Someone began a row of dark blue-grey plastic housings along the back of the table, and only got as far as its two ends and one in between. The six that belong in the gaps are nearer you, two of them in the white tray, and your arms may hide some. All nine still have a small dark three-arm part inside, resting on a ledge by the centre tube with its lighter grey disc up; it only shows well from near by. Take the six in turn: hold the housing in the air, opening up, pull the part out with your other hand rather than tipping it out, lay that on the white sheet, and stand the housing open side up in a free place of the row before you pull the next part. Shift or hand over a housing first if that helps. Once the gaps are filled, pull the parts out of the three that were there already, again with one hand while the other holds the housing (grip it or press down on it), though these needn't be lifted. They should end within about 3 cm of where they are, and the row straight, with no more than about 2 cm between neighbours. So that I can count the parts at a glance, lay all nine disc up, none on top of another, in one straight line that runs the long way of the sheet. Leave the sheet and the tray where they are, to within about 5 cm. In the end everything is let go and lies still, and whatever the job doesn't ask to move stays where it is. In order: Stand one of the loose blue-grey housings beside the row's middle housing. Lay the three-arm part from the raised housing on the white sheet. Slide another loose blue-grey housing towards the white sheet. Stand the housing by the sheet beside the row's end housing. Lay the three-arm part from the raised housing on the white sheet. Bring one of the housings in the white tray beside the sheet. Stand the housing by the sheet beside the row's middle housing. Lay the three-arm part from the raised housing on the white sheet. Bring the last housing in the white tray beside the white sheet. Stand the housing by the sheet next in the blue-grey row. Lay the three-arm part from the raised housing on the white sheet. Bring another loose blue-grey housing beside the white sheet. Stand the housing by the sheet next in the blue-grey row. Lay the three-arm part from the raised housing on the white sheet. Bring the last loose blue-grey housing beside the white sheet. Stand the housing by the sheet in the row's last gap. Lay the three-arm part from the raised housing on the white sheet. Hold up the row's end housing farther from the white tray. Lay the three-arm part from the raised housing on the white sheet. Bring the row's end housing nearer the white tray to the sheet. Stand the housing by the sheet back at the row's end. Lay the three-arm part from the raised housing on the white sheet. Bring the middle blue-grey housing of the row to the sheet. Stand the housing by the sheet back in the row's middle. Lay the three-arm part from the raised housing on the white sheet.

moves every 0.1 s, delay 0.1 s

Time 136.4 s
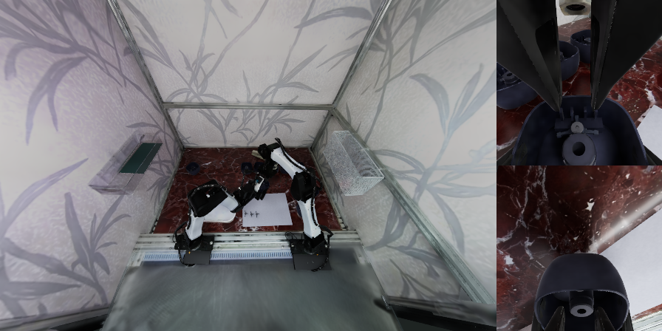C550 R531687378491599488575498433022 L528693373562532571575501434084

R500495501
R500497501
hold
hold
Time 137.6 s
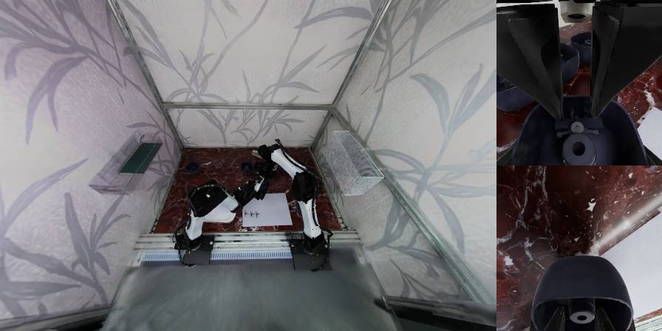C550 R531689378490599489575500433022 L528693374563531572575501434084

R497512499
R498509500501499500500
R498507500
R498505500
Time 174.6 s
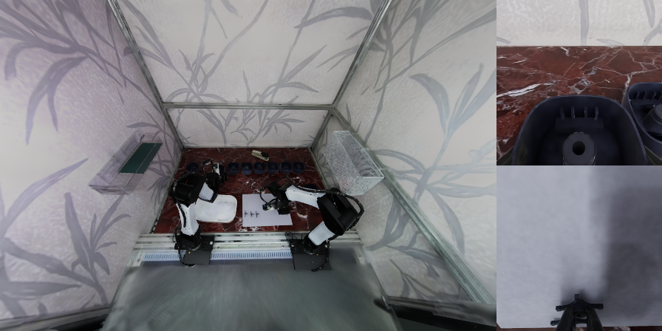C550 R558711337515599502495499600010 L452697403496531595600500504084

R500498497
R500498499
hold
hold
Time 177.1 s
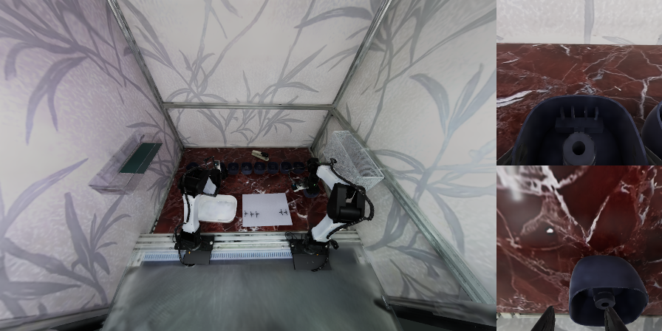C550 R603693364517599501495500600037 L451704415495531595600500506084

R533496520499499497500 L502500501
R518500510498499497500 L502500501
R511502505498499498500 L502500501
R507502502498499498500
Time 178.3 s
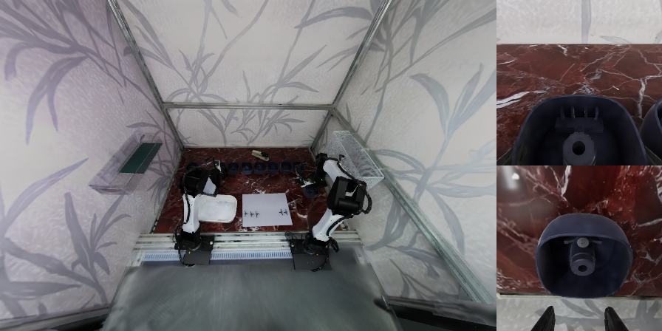C550 R614692370519598500494501600037 L451704416496531595600500504084

hold
hold
L500500499500500500514
L500500499500500500506
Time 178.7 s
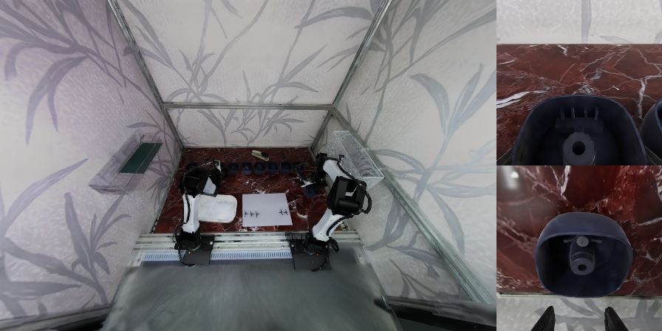C550 R614692370520598500494501600037 L451704416496531595600500504085

hold
R500499500 L500502499
R499502503502500500500 L501500498
R498506506 L503497497500500500500
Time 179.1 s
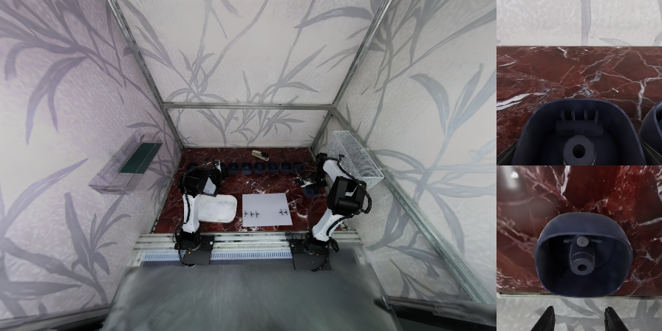C550 R614692370520598500494501600037 L451703416496530595600500504090

R498512506503500499500 L503494492
R497519505 L503490487
R497524501 L501487477
R496528498 L502482471
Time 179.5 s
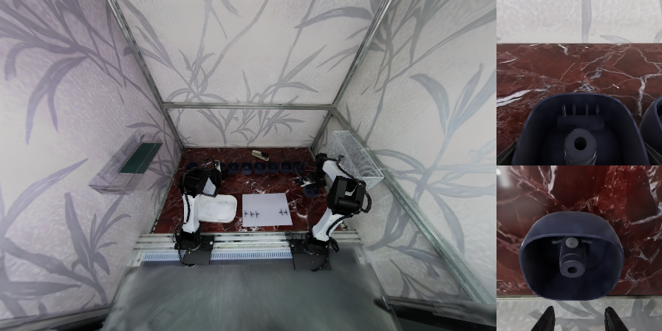C550 R614694372520598503494498600037 L451704414496532595600500504090

R496526497 L502482467
R496523496499500500500 L501484467
R496518497 L500488473
R495515496499500500500 L500488479501498500500
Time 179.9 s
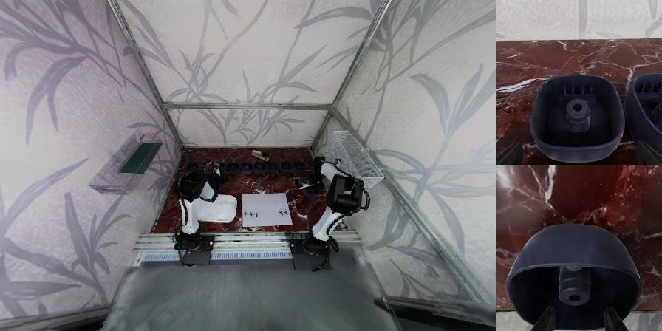C550 R614701372520598503494499600037 L452701404498533595600501502090

R495512495 L500489488
R495510494498500501500 L499490493
R495508494 L499495495
R495508494 L499497495
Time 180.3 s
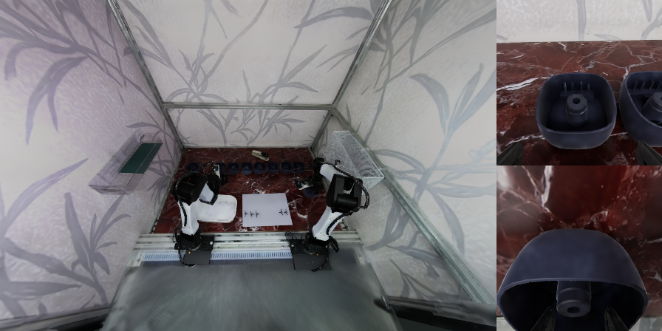C550 R614702372520598503494499600037 L452699401498531595600501502090

R495507494 L499497495
R495506494 L499497495
R495507494 L499497496
R495506495 L499498497
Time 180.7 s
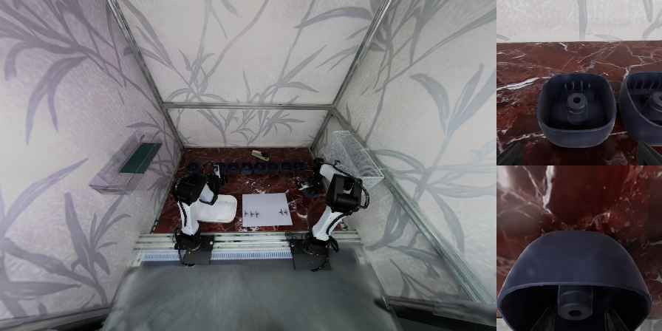C550 R614703371520598502494499600038 L452699401497531595600501503090

R496503498 L499501498
R497501500 L499503498
L500503499
L500502499
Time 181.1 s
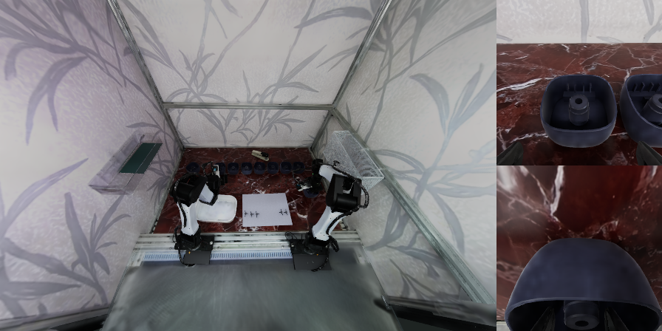C550 R613704370520598501493500600038 L452698400496531595600501504090

hold
hold
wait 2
R500500499500500500494 L500500500500501500494
R500500499500500500494 L500500500501501500494
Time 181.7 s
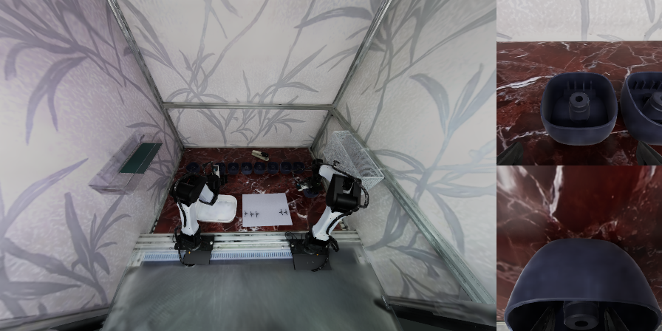C550 R613704370520598501494500600037 L452699400496532595600501504089

R500500499499500500487 L500500500501501500492
R500500500500500500487 L501499501501501499495
R500500500500500500487 L501498502
R500500500500500500487 L502498502
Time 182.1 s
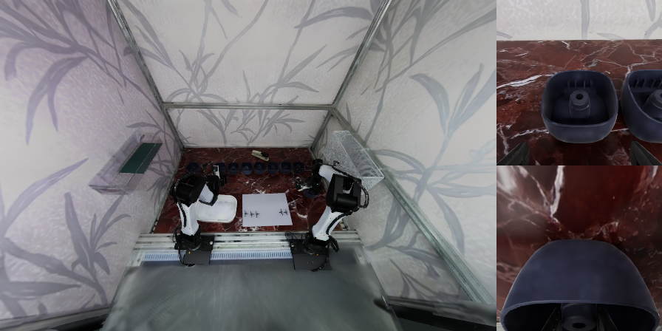C550 R613704370520598501494500600025 L452699400496532595600501504080

R500500500500500500494 L502498501
R500499500500500500494 L502499501
R499497497499503500494 L506495497500501500500
R498494494498506500504 L510491493499502500500
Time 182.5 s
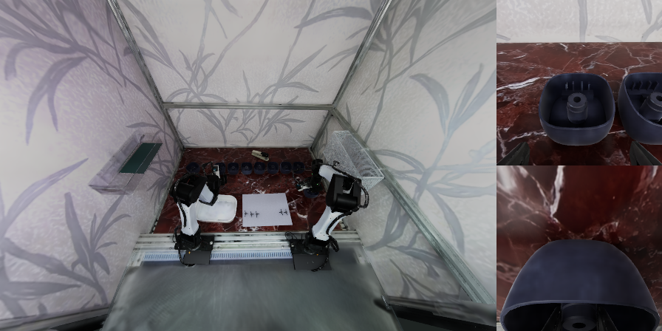C550 R613704370520598501494500600025 L453698400497531595600500503080

R487490493498519500500 L523486483498505501500
R476485492498530500500 L534484473496508502500
R456484495499545499500 L545486466495511503500
R443485497499558498500 L548489462494511504500
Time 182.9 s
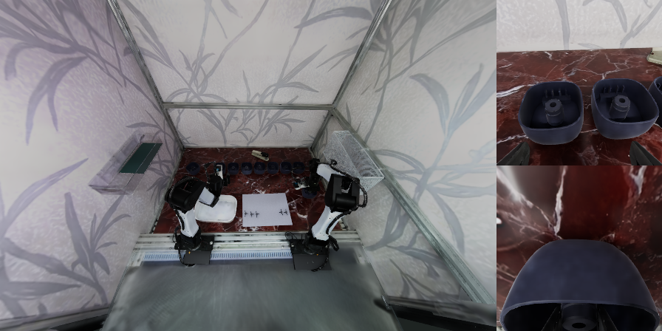C550 R608703369519598496511502599025 L462691395506528596600500494080

R431489498499566497500 L551493461495511503500
R425491498498571497500 L552495461496511503500
R422492498498573498500 L552502461496511503500
R421491499498574498500 L552506461497511503500
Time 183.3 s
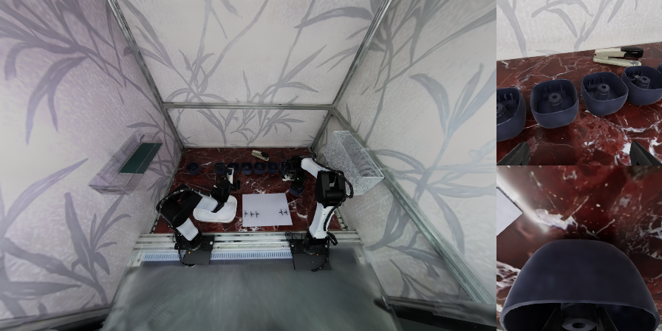C550 R585701372517598486561501579025 L484684383525528593597499475080

R421491500498574498500 L554506461498512503500
R420491501498573499500 L556503463499512502500
R420492501498572499500 L554504468500511500500
R420492502498571499500 L553507473501510499500
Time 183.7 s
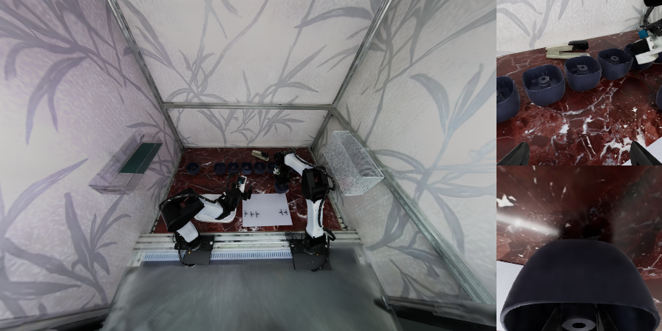C550 R555700375505598480598499519025 L507684367545528585589499454080

R424493505498565500500 L538521482501507499500
R428494507499559501500 L527529489501504498500
R445497506499545502500 L512531497501500500500
R460500505500532502500 L504528501501498500500
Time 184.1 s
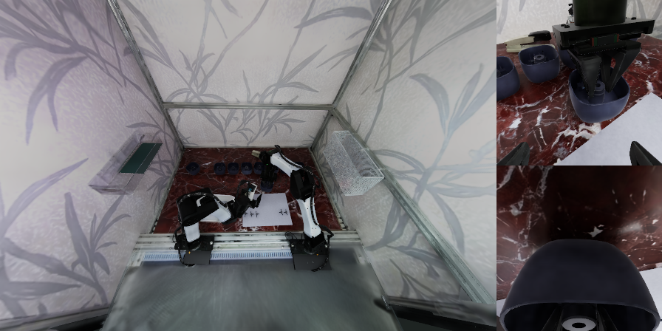C550 R534700377495598480595499470025 L517693360552530580584500446080

R479503505500518502500 L501514502501497500500
R489505507501508502500 L499507502
R495504508502504503500 L499502502
R496503507502502503500 L498503502
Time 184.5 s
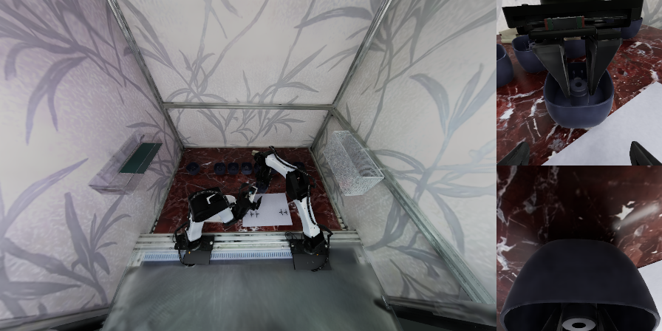C550 R528703376492598480589497454025 L517698360552530580584500446080

R497502505502501503500 L498505502499498502500
R498503503 L498506502499498502500
R499502502 L498507502499498503500
R498500502 L498507502499498503500
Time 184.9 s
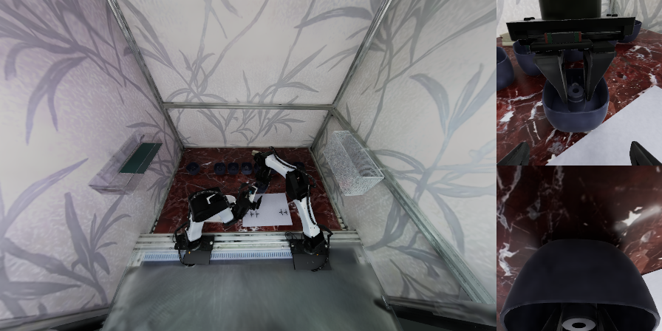C550 R527704377492598481588498453025 L518697360552529580584500446080

R499500502 L498507502499498503500
R499500502 L498506501499498502500
R499500502 L499505501
R499500502 L499503500
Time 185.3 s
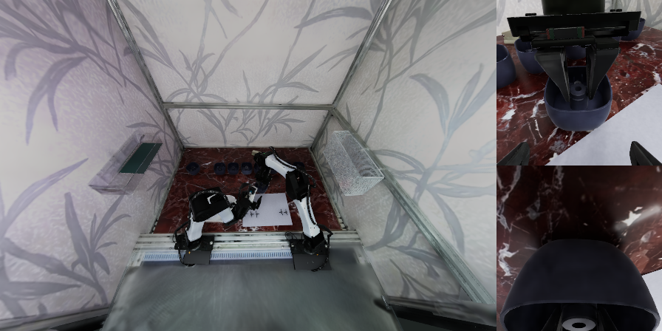C550 R527704377492598481588498453025 L517698361550530581585501447080

R499500502
R499500502
R499500502
R498500502
R498499502500501502514 L500499500500500500514
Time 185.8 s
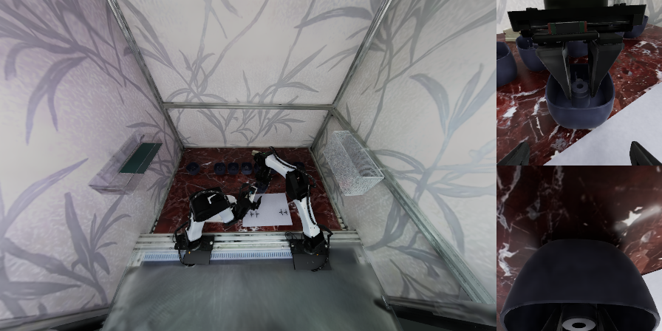C550 R527704377492598481588498453025 L517699361550530581585501448080

R499499502500501502513 L500499500500500500514
R499499502500501502509 L500499500500500500508
R499499502
R501491499500500500500 L502500503
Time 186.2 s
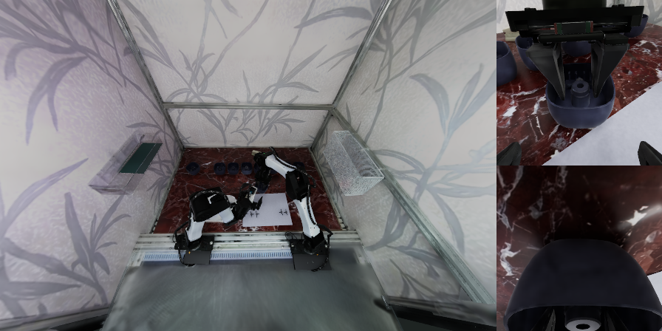C550 R527704377490598481588499453037 L517699361550531581585501448093

R502485496499500499500 L504501506500499500500
R508470498500502499500 L507502509
R513455501502503499500 L507504509
R528449506505507499500 L503505506
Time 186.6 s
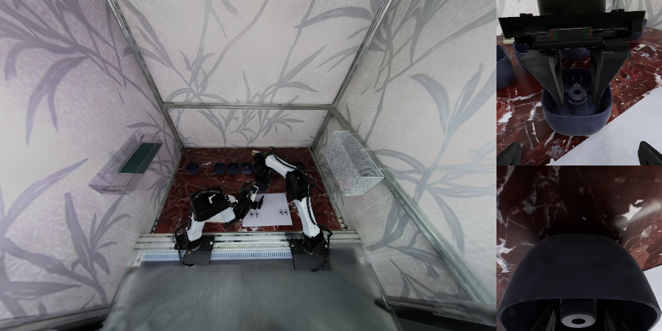C550 R527703376491597479588498453037 L519698362550530581585500448093

R545446508507511499500 L500505503
R563453506507515498500 L498504502
R574464502505517496500 L498504502
R561477499503514495500 L498503502
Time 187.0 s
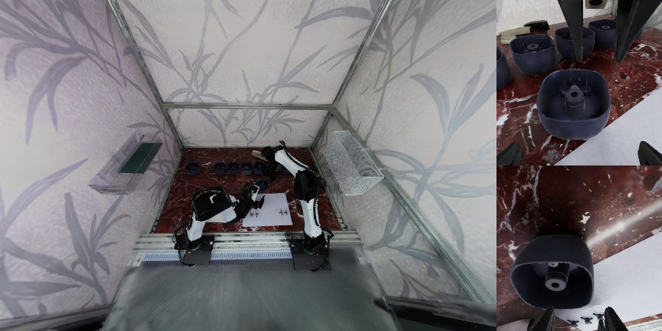C550 R540691378487598485582502442037 L520699363550530581585501448093

R544483499503510496500 L498503502
R523487499503504497500 L499503502
R511488499503501498500 L499502502
R506488501503500498500
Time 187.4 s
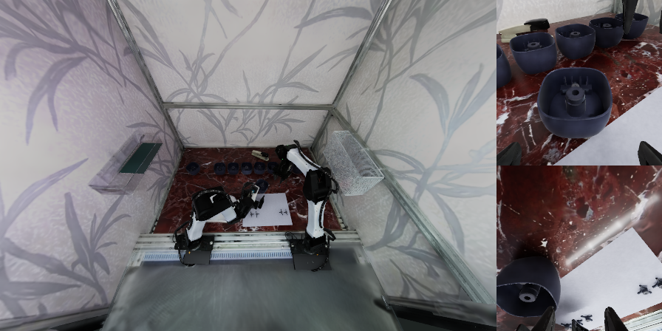C550 R553688378488598485574499433037 L520699363549531581585501448093

R505488501503500498500
R504488500503500498500
R505488501503500498500
R504489500503500498500
R503490500
